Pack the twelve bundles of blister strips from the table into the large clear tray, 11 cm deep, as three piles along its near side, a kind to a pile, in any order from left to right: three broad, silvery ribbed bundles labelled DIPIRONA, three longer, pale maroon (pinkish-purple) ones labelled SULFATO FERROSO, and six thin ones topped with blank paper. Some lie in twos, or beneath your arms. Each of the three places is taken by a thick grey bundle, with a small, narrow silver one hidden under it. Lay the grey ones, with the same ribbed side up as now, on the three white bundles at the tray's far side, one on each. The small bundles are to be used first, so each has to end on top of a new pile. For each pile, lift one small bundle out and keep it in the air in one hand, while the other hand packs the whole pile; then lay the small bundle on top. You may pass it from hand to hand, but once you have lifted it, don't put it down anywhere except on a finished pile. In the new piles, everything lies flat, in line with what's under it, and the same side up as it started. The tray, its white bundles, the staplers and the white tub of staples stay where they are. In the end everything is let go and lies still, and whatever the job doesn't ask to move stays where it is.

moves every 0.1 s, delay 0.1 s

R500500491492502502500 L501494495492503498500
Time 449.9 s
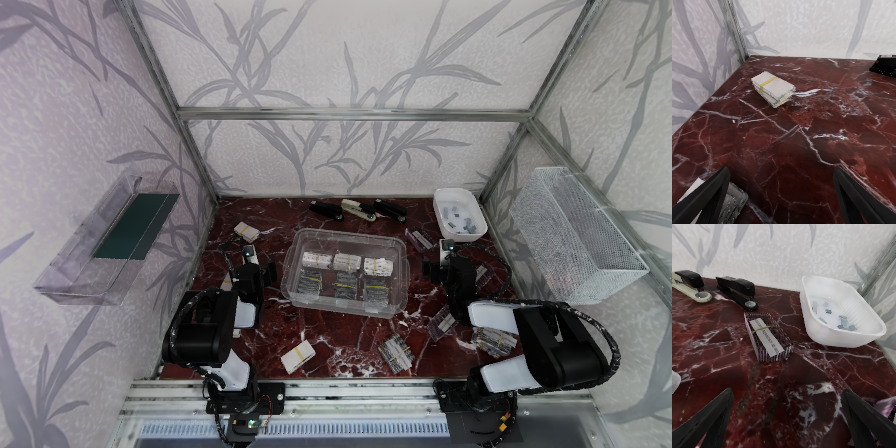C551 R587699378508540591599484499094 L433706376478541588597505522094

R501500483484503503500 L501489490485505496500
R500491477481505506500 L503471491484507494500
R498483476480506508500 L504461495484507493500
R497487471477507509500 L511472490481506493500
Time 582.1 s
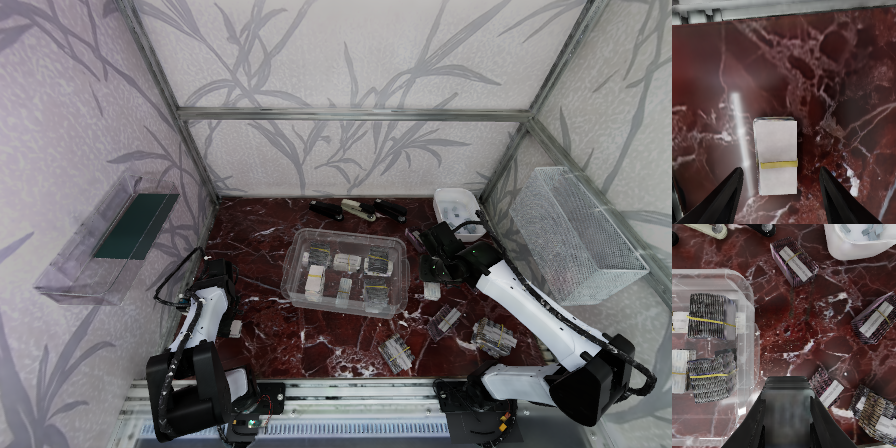C551 R568677351506588547599500486032 L417709328471595506510497599070

L499502492497497499500
L499502492497497499500
L499502492497497499500
L500502493497498499500
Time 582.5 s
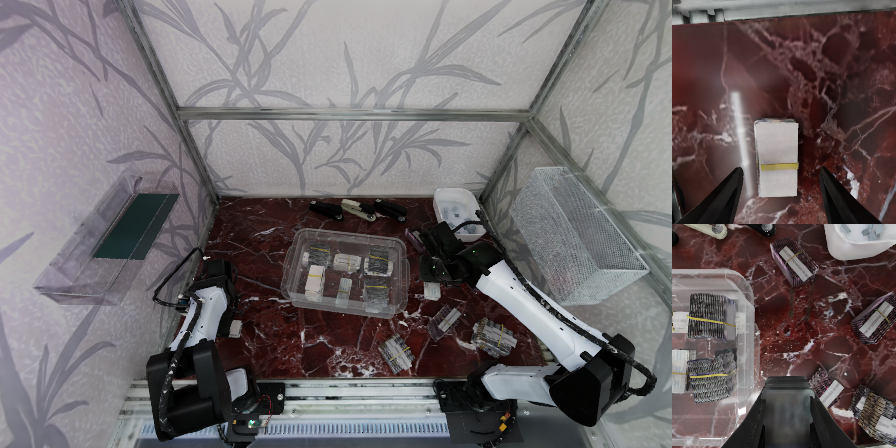C551 R568677351506588547599500486032 L417710327471595505509497600070

L501501495
L501501496
L501500498
hold
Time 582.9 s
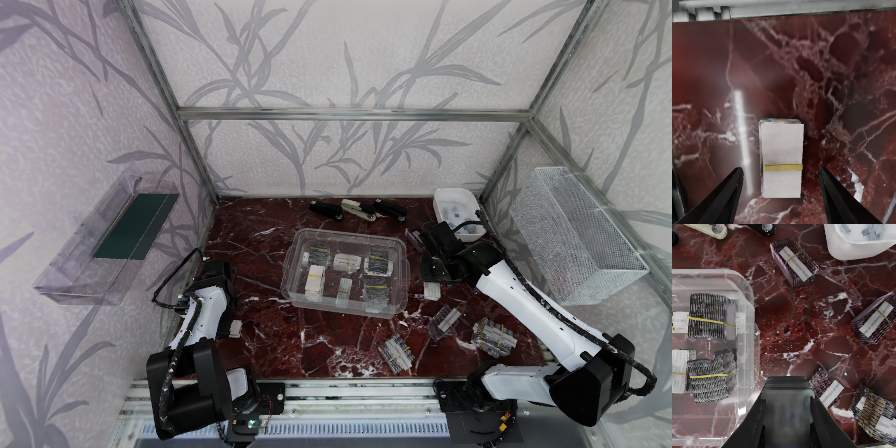C551 R568677351506588547599500486032 L417710326471596503507499600070

hold
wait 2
L499507504502499500500
L499512506
L499515506502498500500
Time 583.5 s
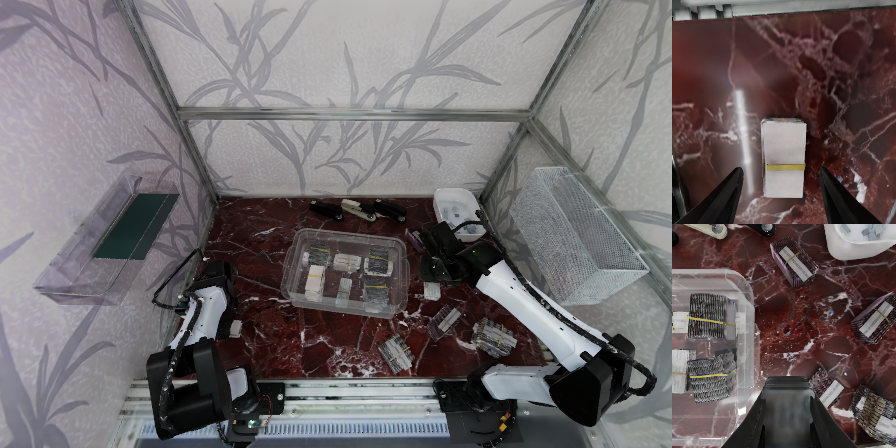C551 R568677351506588547599500486032 L417711326472596502507500600070

L498510508503499501500
L498507508504499501500
L499507506503500501500
L499509503
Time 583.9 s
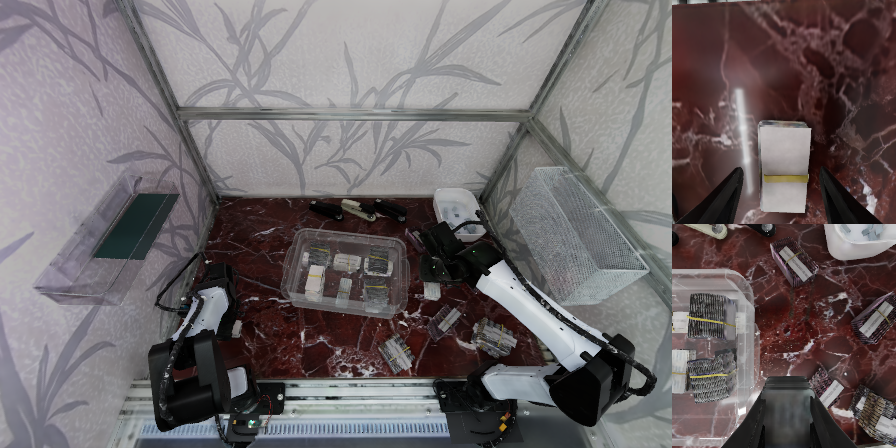C551 R568677351506588547599500486032 L417715326472596501506500600070

L500509502
L500509503501500501500
L499508503
L499506504
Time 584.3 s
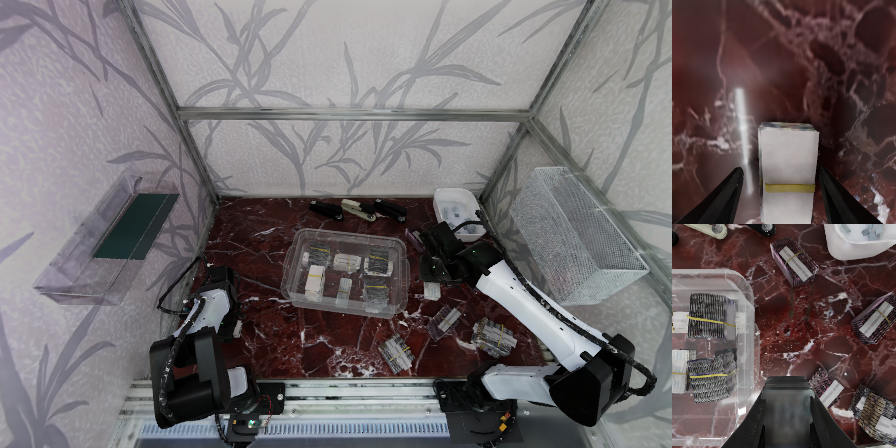C551 R568677351506588547599500486032 L417718325472596500505501600070

L498503504
L498500504
L498500504
L499500503
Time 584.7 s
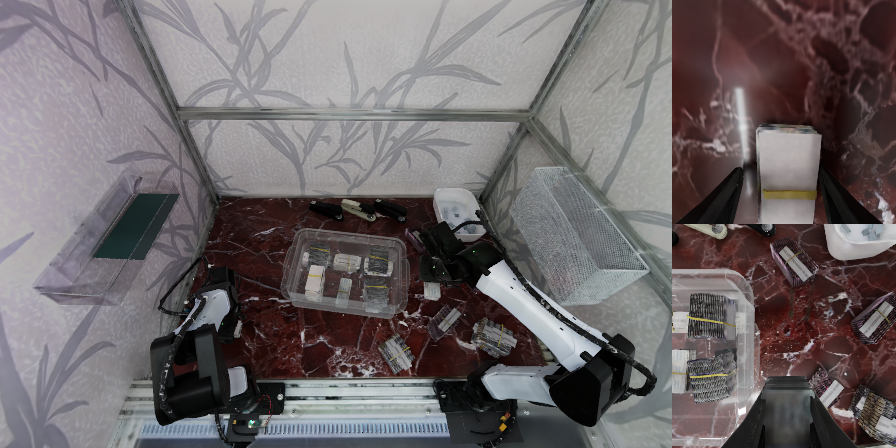C551 R568677351506588547599500486032 L417719325472596501505501600070

L499500503
L499500503
hold
hold
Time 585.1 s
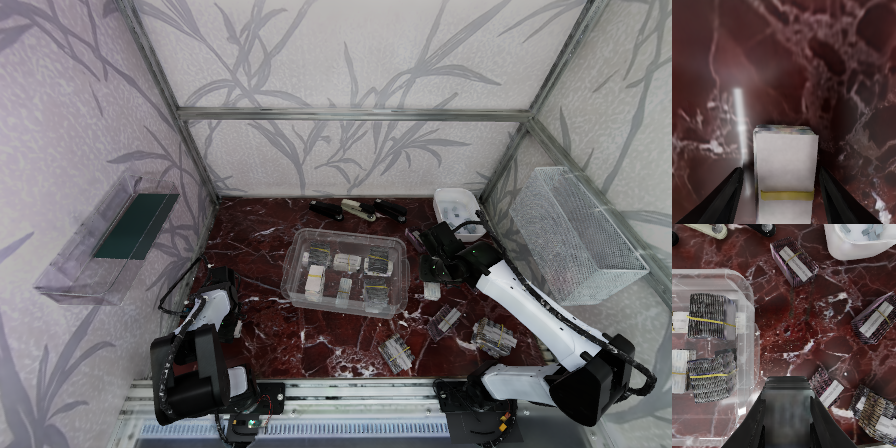C551 R568677351506588547599500486032 L417719326472596502505500600070

hold
hold
hold
L499500499499500500460
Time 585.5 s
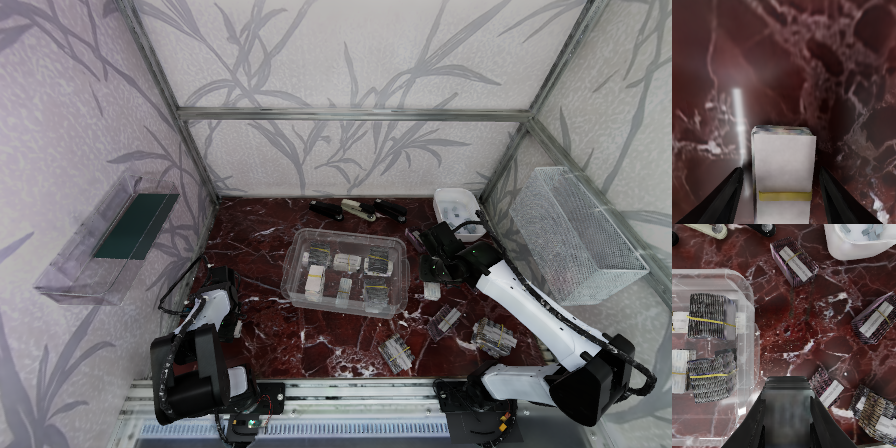C551 R568677351506588547599500486032 L417719326472596502505499600070

L499500499499500500460
L499500499499500500460
L499499499500500500460
L500499500500500500460
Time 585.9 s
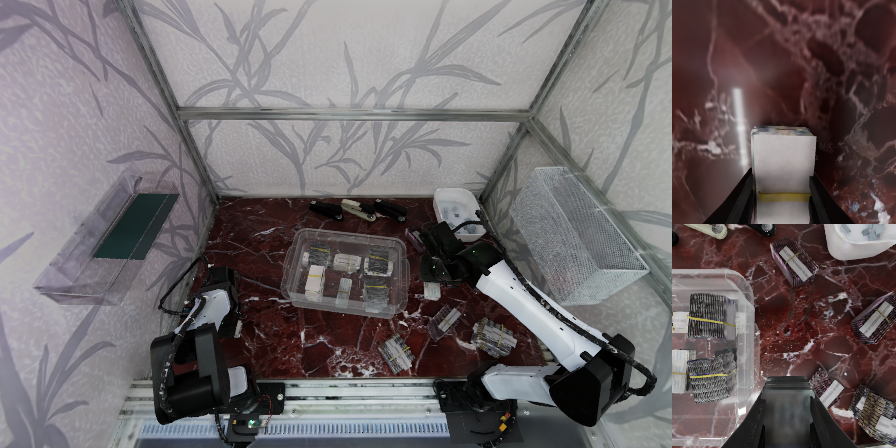C551 R568677351506588547599500486032 L417719326472596502505500600045

L500499500500500500460
L501491497498501500490
L501482494497500499490
L500473498499500500490
L498466505502500501490
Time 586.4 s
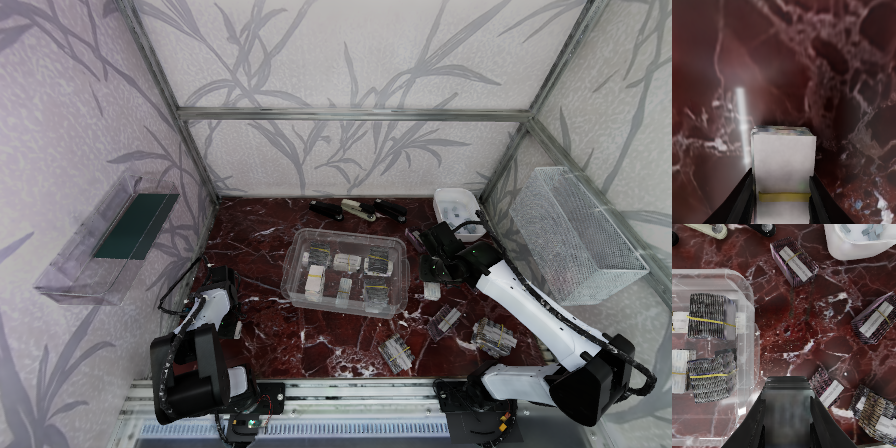C551 R568677351506588547599500486032 L417717325472596500505502600045

L499474505503501501490
L499484501
L500492498
L500494499
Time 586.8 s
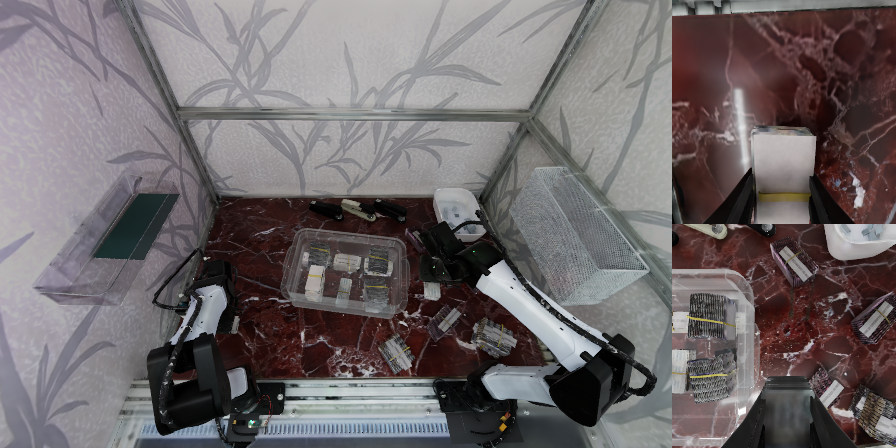C551 R568677351506588547599500486032 L417711326472596501505500600045

L500494501
L500494503
L499494503
L499495503
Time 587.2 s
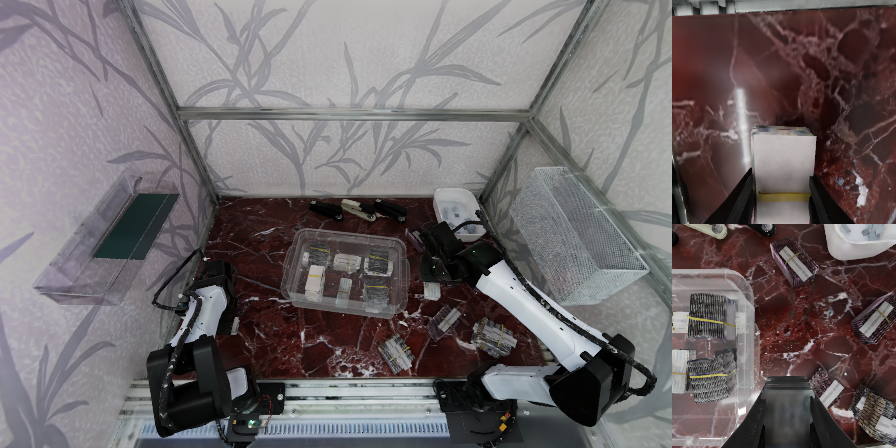C551 R568677351506588547599500486032 L417711326472596501505500600045

L499497502
hold
hold
hold
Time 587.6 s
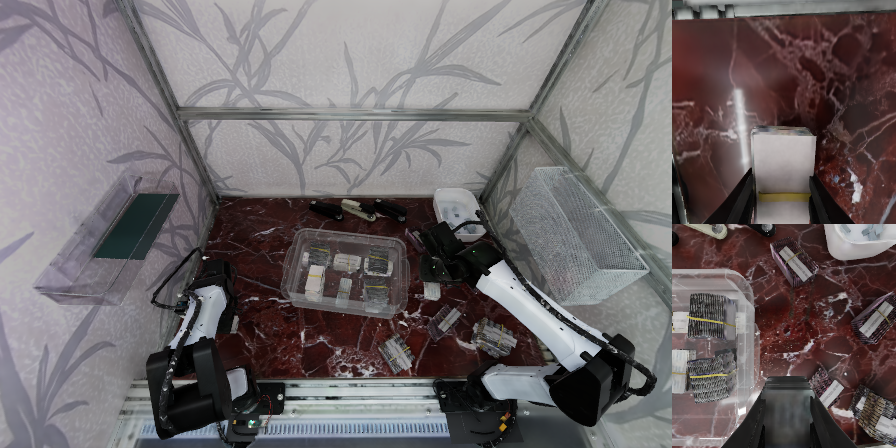C551 R568677351506588547599500486032 L417710326471596502505499600045

L507489501499505500490
L514478502497511499490
L522471508498518499490
L527471510498522499490
L531476508497525499490
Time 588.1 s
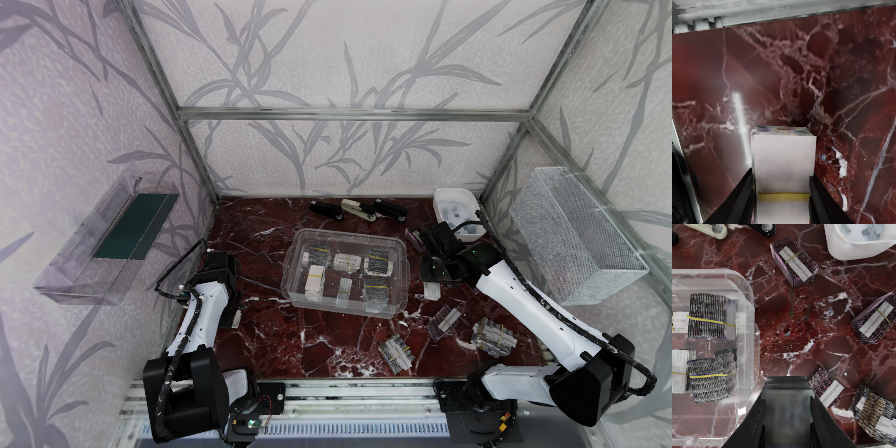C551 R568677351506588547599500486032 L421702330471596507517498598045

L532478508496526498490
L532478509497526498490
L532478510497526498490
L534480511498526498490
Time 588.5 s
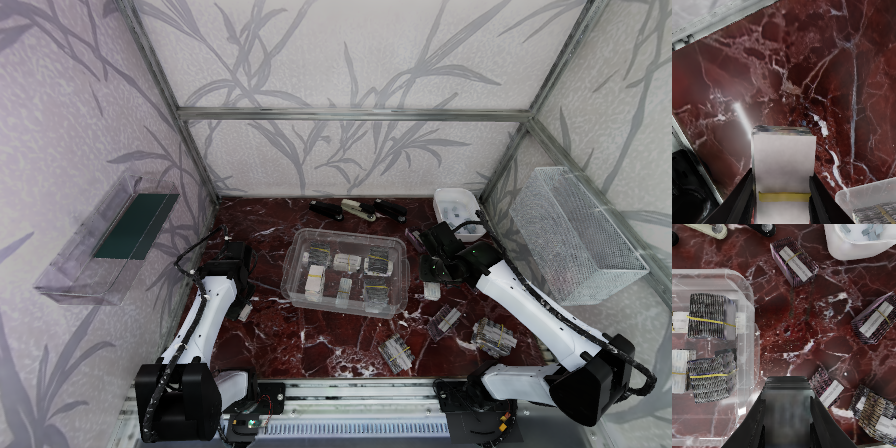C551 R568677351506588547599500486032 L430693334473595513543500590045

L535482512497526497490
L537486513497526497490
L538488515497526498490
L539492516497527498490
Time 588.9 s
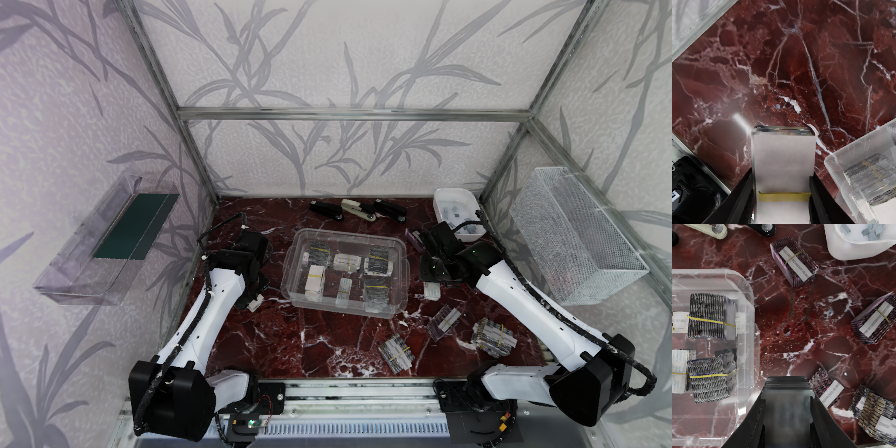C551 R568677351506588547599500486032 L440686338478595521566499575045

L540493517497527498490
L541496518498527498490
L543498519498528498490
L544500520499528498490
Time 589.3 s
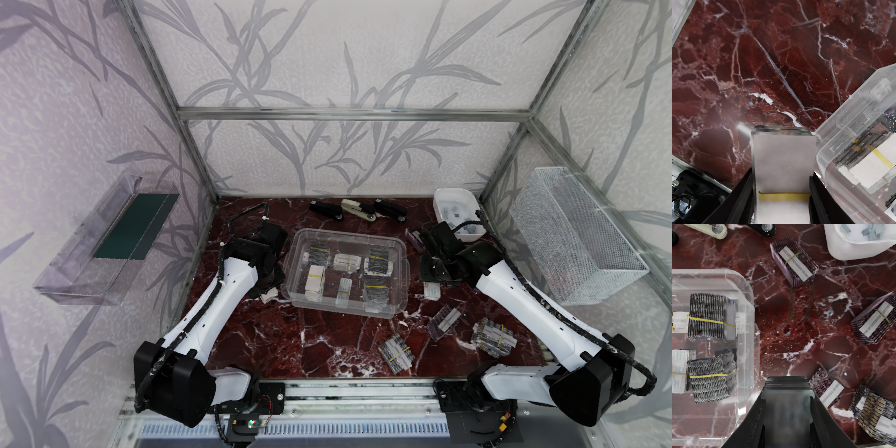C551 R568677351506588547599500486032 L452682343484595525584501554045

L545501522500528497490
L547503524501528497490
L548505525501528497490
L550506525501528497490
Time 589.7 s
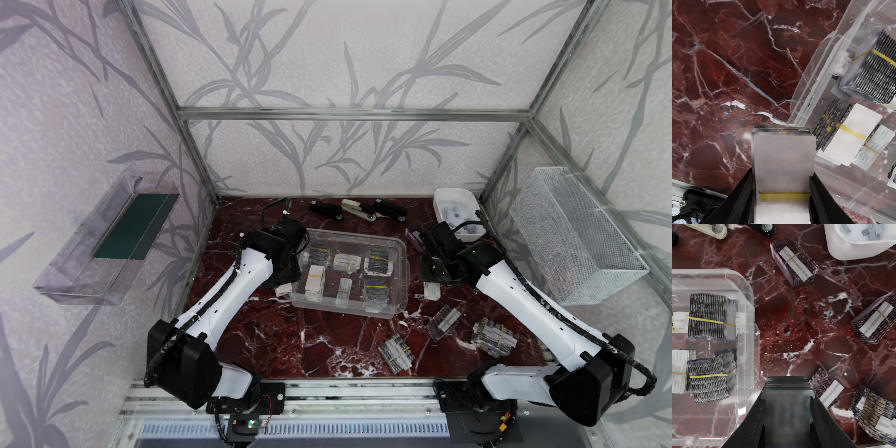C551 R568677351506588547599500486032 L464682348490596527596502528045

L550507524502528496490
L548509523503526496490
L546511522503524495490
L535508517503517495490
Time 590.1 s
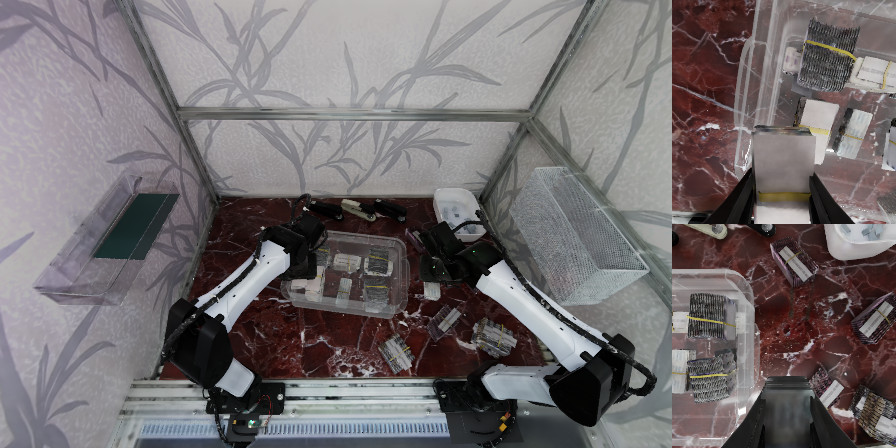C551 R568677351506588547599500486032 L476685354497596528600503503045

L529513515503513495490
L524515513503510495490
L523520511502508495490
L520521507500507496490
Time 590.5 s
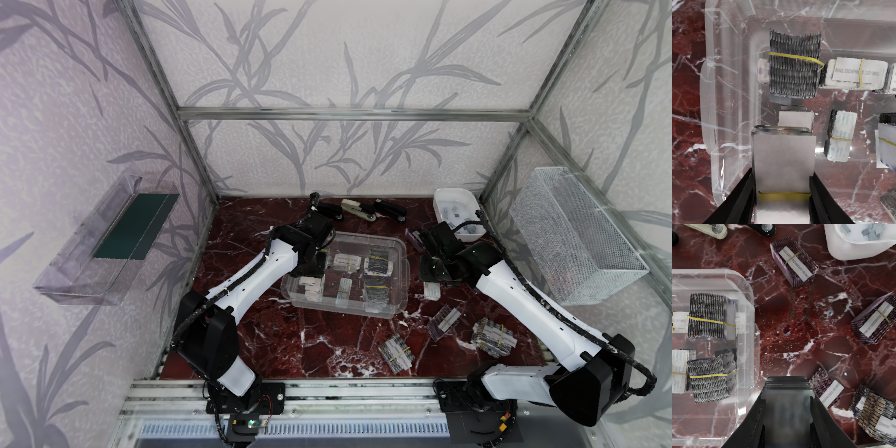C551 R568677351506588547599500486032 L482687357501595531600502490045

L515522503499505497490
L512519502499503497490
L509519500499502497490
L509519500499501497490
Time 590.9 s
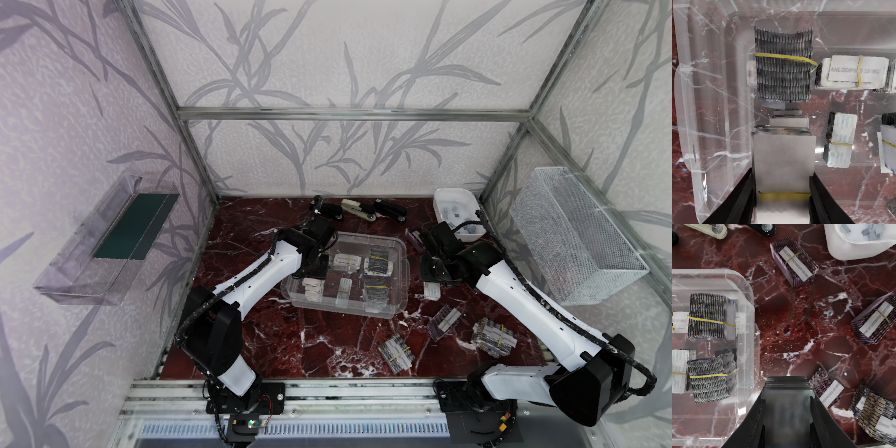C551 R568677351506588547599500486032 L483691358502595530599502487045

L508519499498501497490
L508519500498501497490
L508519499498501497490
L508517499498501497490
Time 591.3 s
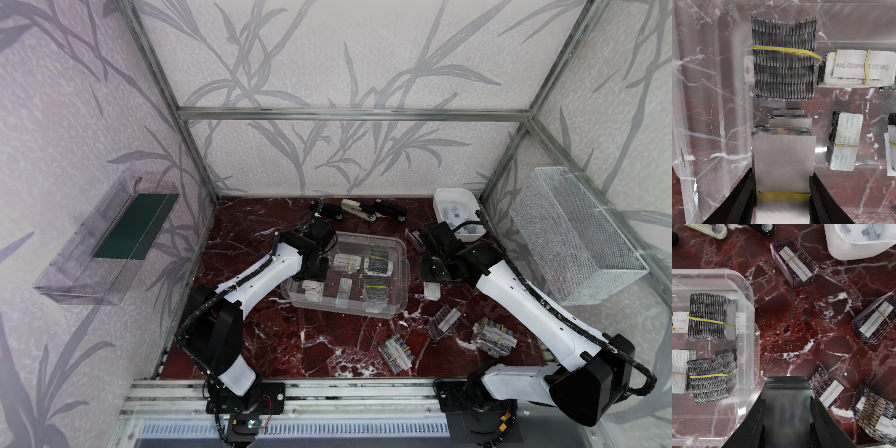C551 R568677351506588547599500486032 L483693358502596530599502487045

L508513500499501497490
L509511501499501497490
L509510500499501497490
L508510500499501497490
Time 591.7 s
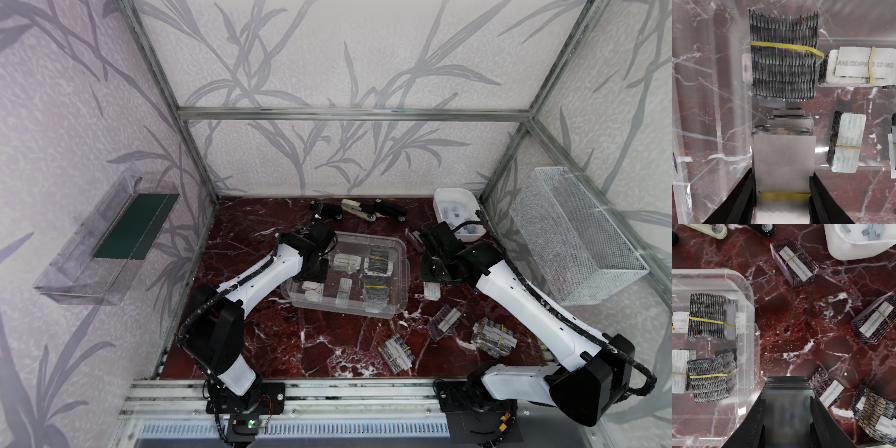C551 R568677351506588547599500486032 L483695358502596529599502487045

L508510500499501497490
L507509500499501497490
L506506500
L504502500
